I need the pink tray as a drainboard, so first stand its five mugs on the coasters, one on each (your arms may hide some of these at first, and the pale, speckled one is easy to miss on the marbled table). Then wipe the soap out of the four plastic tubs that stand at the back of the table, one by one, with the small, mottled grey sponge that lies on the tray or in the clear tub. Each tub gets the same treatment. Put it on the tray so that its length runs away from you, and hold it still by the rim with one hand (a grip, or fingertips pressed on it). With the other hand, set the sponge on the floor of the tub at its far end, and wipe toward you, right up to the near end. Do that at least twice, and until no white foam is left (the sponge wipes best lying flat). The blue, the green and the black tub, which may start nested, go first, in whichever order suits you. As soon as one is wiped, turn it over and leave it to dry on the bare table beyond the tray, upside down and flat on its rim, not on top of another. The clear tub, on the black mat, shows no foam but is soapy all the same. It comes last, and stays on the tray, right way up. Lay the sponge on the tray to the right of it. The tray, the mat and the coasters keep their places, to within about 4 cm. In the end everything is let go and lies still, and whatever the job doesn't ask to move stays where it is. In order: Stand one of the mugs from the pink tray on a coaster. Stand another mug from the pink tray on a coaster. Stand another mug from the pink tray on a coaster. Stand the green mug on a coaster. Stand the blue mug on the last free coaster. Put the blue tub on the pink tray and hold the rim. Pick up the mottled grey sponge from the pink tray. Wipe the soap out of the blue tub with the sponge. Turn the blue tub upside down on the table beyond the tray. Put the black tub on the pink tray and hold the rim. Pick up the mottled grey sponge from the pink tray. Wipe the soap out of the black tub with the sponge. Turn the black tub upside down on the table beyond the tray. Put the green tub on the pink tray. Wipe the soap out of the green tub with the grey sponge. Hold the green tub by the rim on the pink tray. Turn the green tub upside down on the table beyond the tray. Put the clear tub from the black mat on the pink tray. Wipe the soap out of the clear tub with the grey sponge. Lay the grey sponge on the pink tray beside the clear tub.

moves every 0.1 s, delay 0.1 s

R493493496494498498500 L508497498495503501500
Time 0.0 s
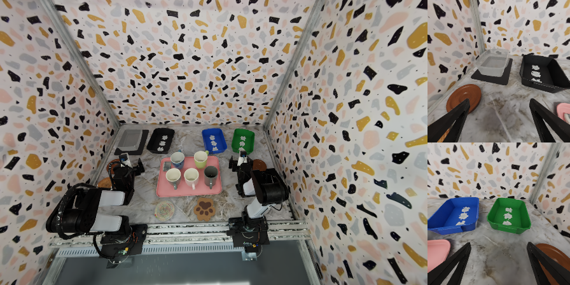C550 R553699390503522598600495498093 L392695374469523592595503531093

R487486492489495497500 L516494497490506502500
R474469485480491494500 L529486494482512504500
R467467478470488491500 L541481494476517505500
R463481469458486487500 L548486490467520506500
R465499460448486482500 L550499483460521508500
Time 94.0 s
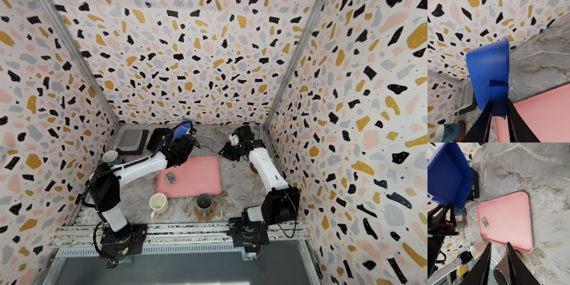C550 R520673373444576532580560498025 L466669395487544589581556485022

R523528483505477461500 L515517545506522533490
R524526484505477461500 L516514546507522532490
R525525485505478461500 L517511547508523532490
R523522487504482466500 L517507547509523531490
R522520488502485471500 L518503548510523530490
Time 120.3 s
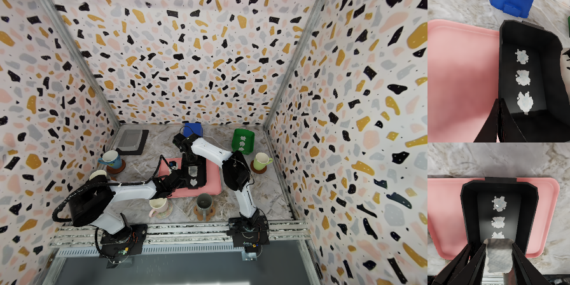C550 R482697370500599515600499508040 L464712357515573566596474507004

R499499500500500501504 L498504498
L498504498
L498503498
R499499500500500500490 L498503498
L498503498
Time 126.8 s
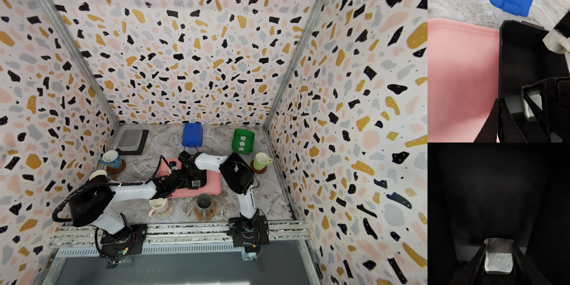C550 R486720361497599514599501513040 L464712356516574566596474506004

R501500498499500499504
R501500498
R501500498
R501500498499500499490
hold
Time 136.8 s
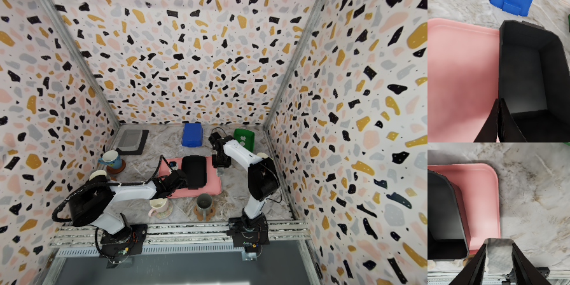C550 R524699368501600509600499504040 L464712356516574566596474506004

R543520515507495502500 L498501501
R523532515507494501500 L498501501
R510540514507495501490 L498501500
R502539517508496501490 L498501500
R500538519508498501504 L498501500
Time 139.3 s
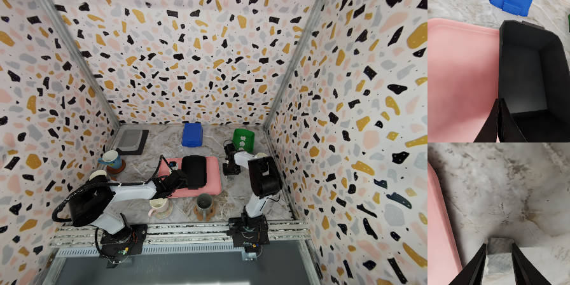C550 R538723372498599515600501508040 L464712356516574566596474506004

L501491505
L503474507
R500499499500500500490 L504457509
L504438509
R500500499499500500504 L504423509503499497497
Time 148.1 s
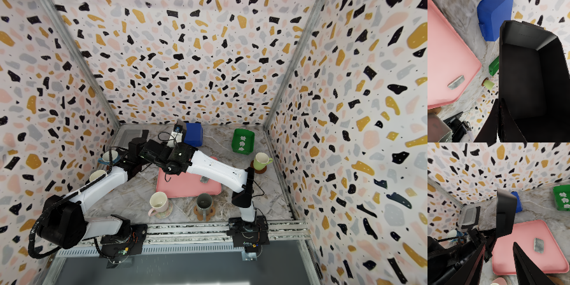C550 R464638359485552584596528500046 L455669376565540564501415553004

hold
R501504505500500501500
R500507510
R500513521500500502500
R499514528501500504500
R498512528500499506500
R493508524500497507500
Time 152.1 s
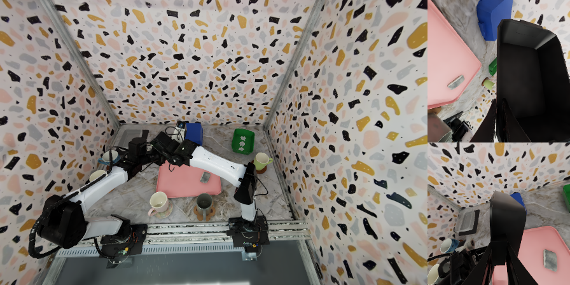C550 R463647374483551584595531500022 L456668376566539564501414552017

R500498502 L498506498497499501500
R500499502 L498506498497498501500
R500499502 L498506498497498501500
R500499502 L491504496497498501500
R500499502 L483503493497498501500
R500498502 L467499488497499501500
R502500503 L456498483497500501500
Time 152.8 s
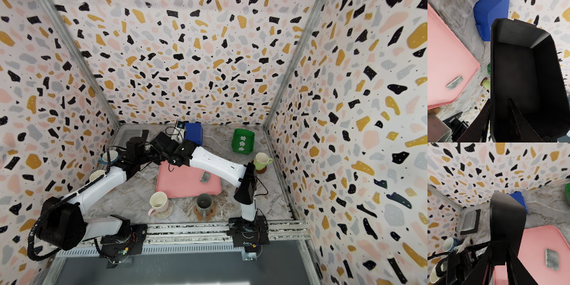C550 R462647374481550584594534500022 L453666376565538565500414551026

R506503502500501496490 L458501482497500501500
R509506502500501493490 L468505483496501501500
R505502504501501497490 L488518484492504501500
R501497505 L499529487488505501500
R499493505502502503490 L504530489487504501500
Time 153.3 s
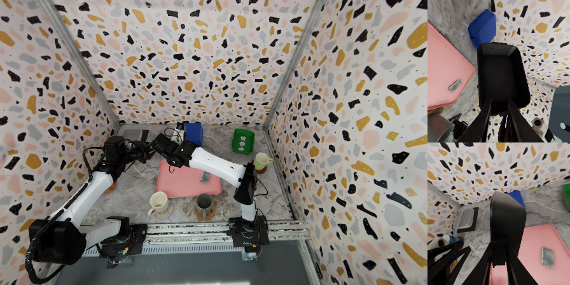C550 R463649373483553583596529501022 L438658373563532571498410543027

R498493503502501503490 L502529491488503501500
R497493502502501503490 L501528492488502501500
R497493502502501503490 L501527493488502501500
R497493502502501503490 L501525494489501501500
R497494502502501503490 L500521496491500500500
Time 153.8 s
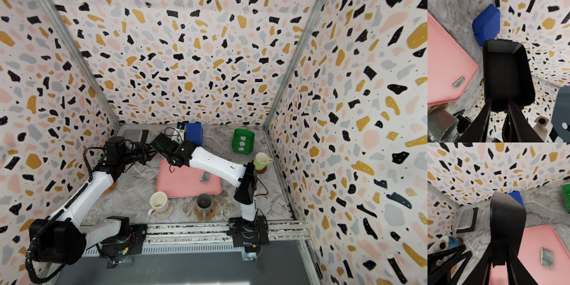C550 R463649374484552584596529500022 L439660371565536567500412547027

R497494502502501503490 L500515497494500500500
R498496501 L500510498496500500500
R498498500 L500507498
L500504499
L500502500
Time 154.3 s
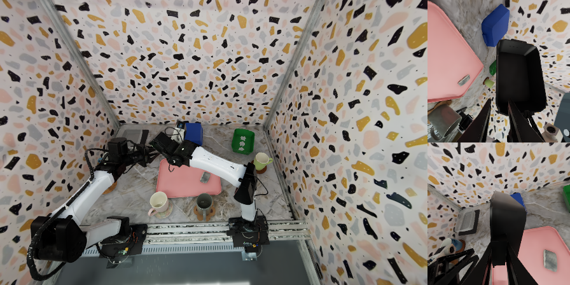C550 R463647374483550585595531500022 L439664370565540564501415553027

R499502499
R499502499
R499502499
R499502499
R499502499
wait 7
R511505499500498494490 L498502499501503505500
R521508498502496489490 L496504497502506509500
R542515495504493479490 L491508493503513519500
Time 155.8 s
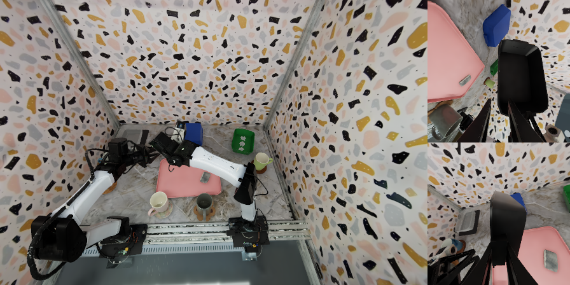C550 R463648374484550585595530501022 L439666370565541564502415553027

R562511494506490472490 L489508490504519526500
R572502498509488469490 L488507488505523531500
R572496503511487468490 L488511483504526534500
R563500511512486467490 L487517479503526535500
R554509517511486464490 L484519478502526536500
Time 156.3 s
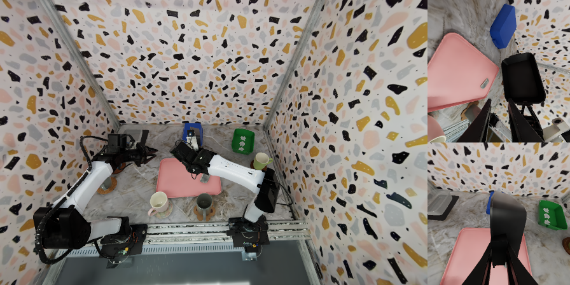C550 R486658372492551585599493514022 L435669369563558553538419544027

R544515527510485462490 L482520479502525538500
R537517534510484462490 L480519480502525538500
R528516543510483463490 L479518480502526539500
R520514549509481464490 L479518479502526539500
R511512556509479466490 L479517480502526539500
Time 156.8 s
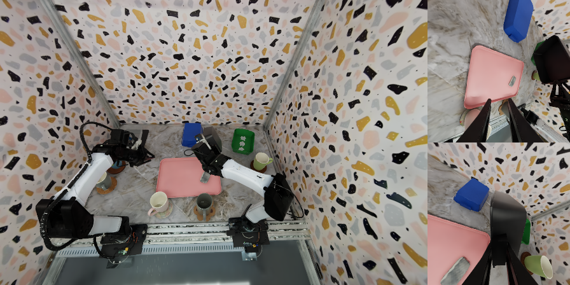C550 R507668384505546589581446523022 L429675365548578540577441524027

R504516562509478465490 L478516481502526539500
R501522564508478464490 L477515483502525540500
R500522564509477464490 L476513484502525540500
R500517564510476465490 L477510487502521535500
R500512565512476466490 L478508488501517530500
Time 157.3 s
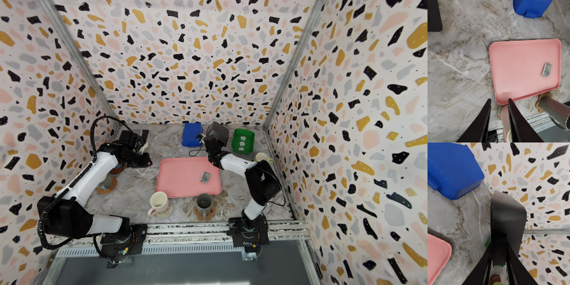C550 R516682408510540591542416533022 L425682360523592533597478494027

R498510559512477469490 L481506490500511521500
R494507555513478472490 L486504489499507514500
R488504542514481483490 L489502490498504509500
R485505530514484492490 L492500490498502507500
R485507519513488499490 L493499491498501506500
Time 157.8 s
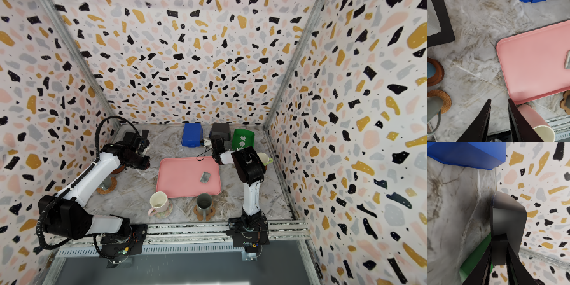C550 R521699427509537592501407537022 L421684359511594533598495482027

R486510512511490502490 L493499491498501505500
R488510508509492503490 L495499491498501504500
R490511504506492503490 L497498494
R492509502504493503490 L499498496
R493509500502493502490
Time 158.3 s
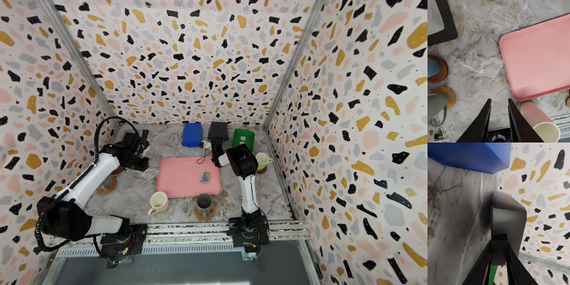C550 R519705431506529596498404529022 L420684357507595531598499481027

R493507499501493502490
R493505498501493502490 L501499502
R494505498500493501490 L501498502
R494505498500493501490 L501498502
R494505498500493501490 L501498502
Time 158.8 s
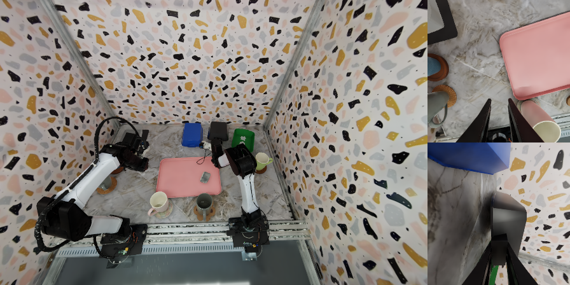C550 R519706431505527596499404527022 L419684356506595531598500481027

R493505498500493501490 L501498502
R493504498500493501490 L501498502
R494503499499495501490 L501498502
R494503499499496501490 L501499502
R496502499 L501498502
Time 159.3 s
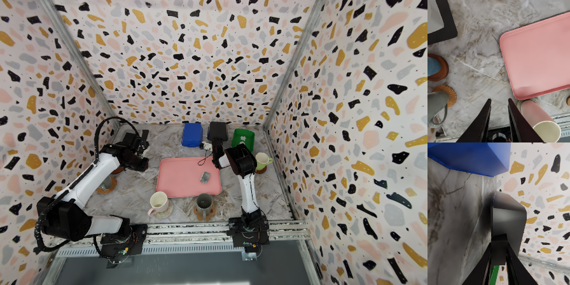C550 R518707431502526596498404526022 L420684356506595531598500481027

R498502499 L501499502
R499502499 L500499502
R500502499
R501502499
R501502499
R501502499
R501502499
R501502499
R501502499
R500502499
R500502499
R500502499
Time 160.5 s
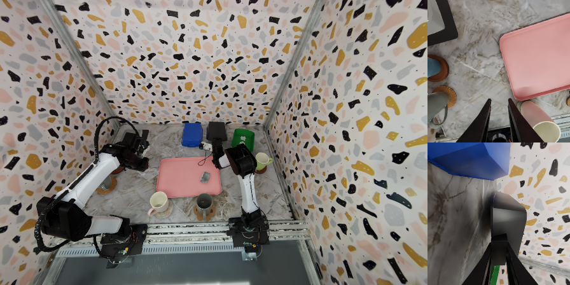C550 R517707431499526596499404526022 L420683357507595531598500481027

R500502499
R500502499
R500502499
R500504499498500500508
R500507498
R500512497495500499500
R500517496492500499500
R500520495489500499514
R501523494486500498500
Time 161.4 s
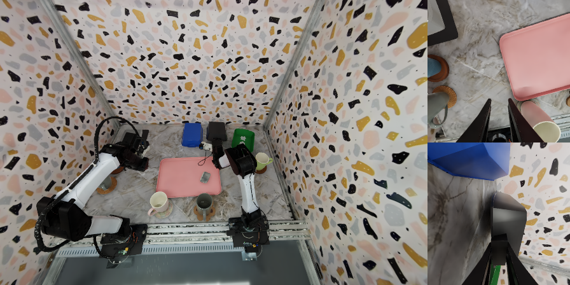C550 R517708430499528596499404528024 L420683357507595531598500481027

R500518495486500499496
R499509498488500500495
R498499502492500502495
R497495503494500502500
R498492502497500502500
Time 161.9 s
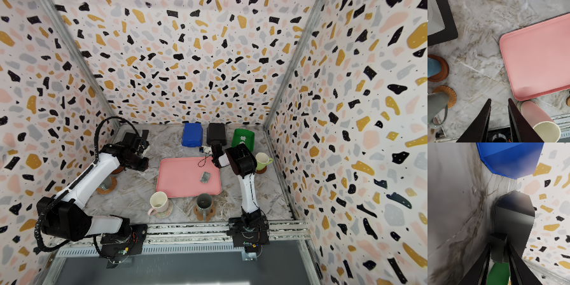C550 R518717428501545589497411545027 L420683357507595531598500481027

R498491502
R499490503
R499489503
R498489503
R499489503
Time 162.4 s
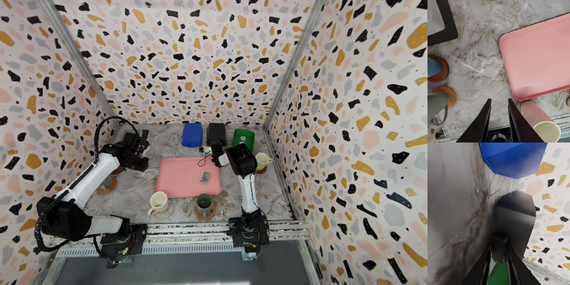C550 R518718427501547588498412547026 L420683357507595531598500481027

R499489503
R499488504
R499488505
R500492504
R500496503
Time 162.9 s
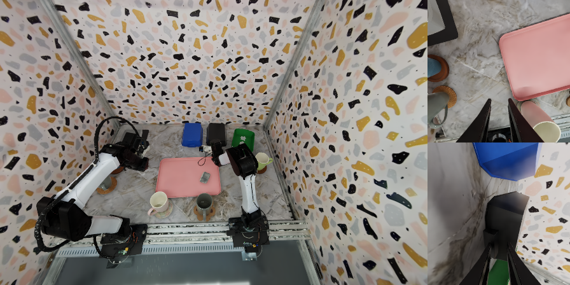C550 R517716427499548588498412548026 L420683357507595531598500481027

R501497502
R501497502
R501497502
R501497502
R501497502
R501497502
R500497502
R500498502
R500498501
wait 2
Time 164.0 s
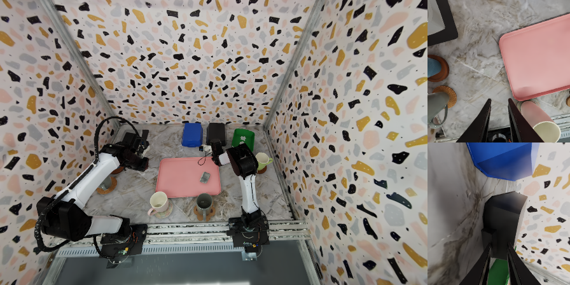C550 R517715428499547588498412547026 L420683357507595531598500481027

hold
hold
hold
hold
R501499497499500499506 L511503501500500500540
R501498494499500499506 L522506503499501501540
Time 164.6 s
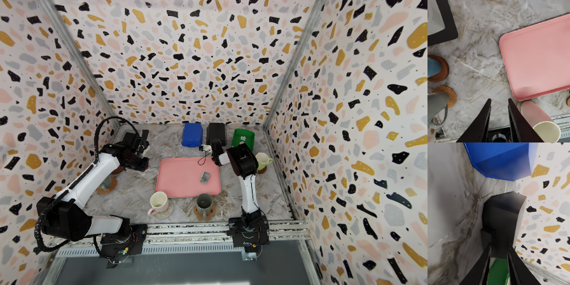C550 R517715428499546589499411546027 L420683357507595531598500481036

R501493489 L543513506497502501523
R501493483499500500500 L557518509496501501500
R501486478496505506500 L565521511497499501500
R500480476494509512500 L565521512498497501500
R503472478491515520500 L564520513498496501500
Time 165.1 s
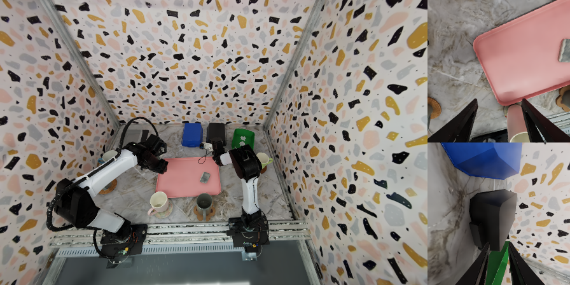C550 R518706427500542591504410542031 L441690358508597525596500471068

R506470479489518525500 L564519514498496501500
R520481484487521529500 L564520513498497501500
R531491488486522530500 L564521511497497502500
R546508491484522531500 L564522510497498502500
R556517495484522532500 L563523509496498503500
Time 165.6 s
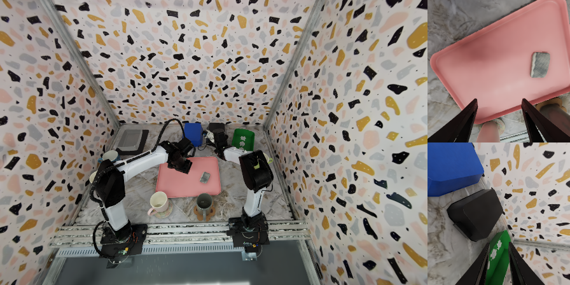C550 R523687424504544590545419538031 L471697364509597521595499468068

R556518497485521534500 L559524505494498504500
R551515498487519535500 L557525503493499506500
R546512499488518536500 L543523499493499506500
R544511500489518536500 L529520495493499506500
R543516499489518537500 L506515490493498507500
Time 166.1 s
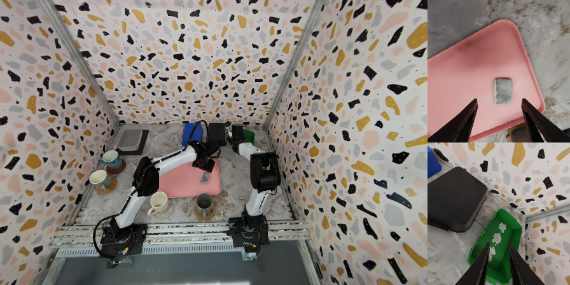C550 R550687426512555582583449523031 L500705370510598520593497464068

R541521499489517537500 L496509490494497506500
R539531499488517538500 L489507490495497506500
R538540500487516539500 L490507492496497505500
R536551501486516539500 L491507493496498504500
R534556500485516540500 L492507493496498504500
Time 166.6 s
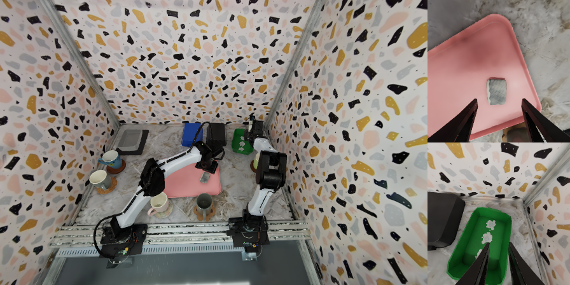C550 R575686430510560579599489496031 L503706369508598517593499465068

R523552498487513535500 L493506494497499504500
R514546498489509530500 L495506496498499503500
R499536496490504521500 L497505498
R490530496491499514500 L499503499
R486526495492497509500 L499502499
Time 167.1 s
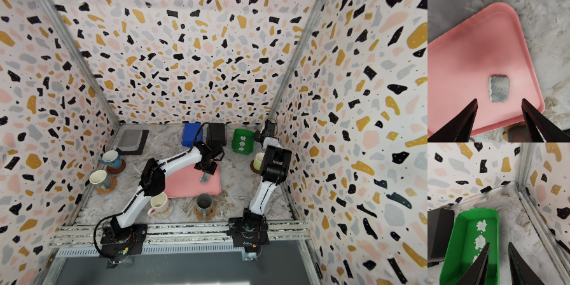C550 R588695431504566575595521477031 L501707367505599515594500466068

R486526494492496507500 L499502500
R488526494492497506500 L499502500
R488526494492496505500 L499502500
R490524495492497504500 L499502500
R493518495494498503500 L499502500
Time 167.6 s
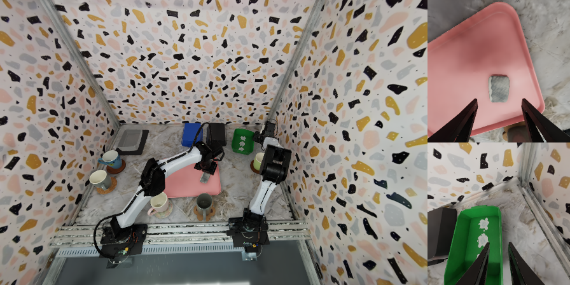C550 R586698430500569573594525477031 L501707367505599515594500466068

R496508497497499501500
hold
R500497501
R500497501
R500498501
R500498501
R500498501
R500498501
R500498501
R500498501
R500498501
R500498501
R501498501
R501498501
R501498501
R501498501
R501498501
R501502502 L500506500
R501506504 L500513501
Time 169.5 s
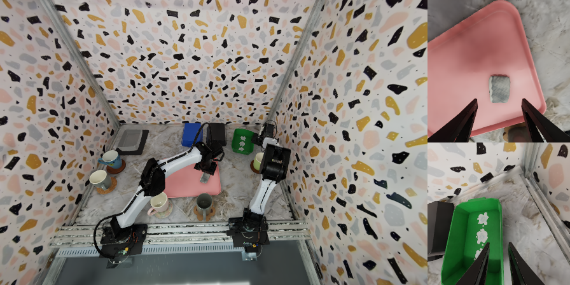C550 R585702429497572570594526477031 L501708367504599515594501466068

R501513506 L500523501
R500521507500499500500 L502528503
R499528505 L504525504
R498531502 L505519505501501497500
R497526500 L506511505502501497500
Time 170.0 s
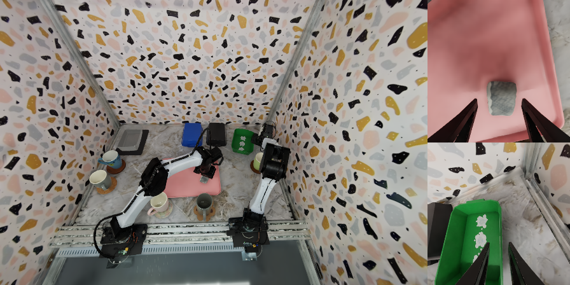C550 R586705432498570571594526477031 L499718366502599513594502466068

R496523498 L505507504
R496521497 L504503503
R497520495 L503501502
R498520494497500501500
R498520494496500501500
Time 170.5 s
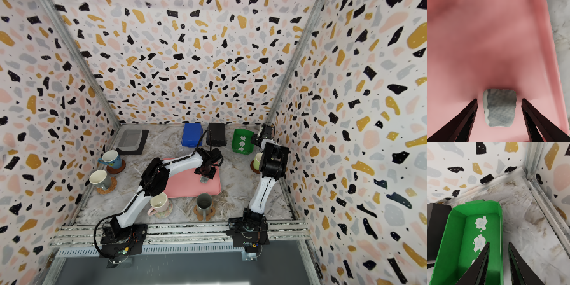C550 R585706433498569573594526478031 L500721367504599515594501466068

R498520494496500501500
R498519494496500501500
R498517494496500501500
R498511495
R499503498
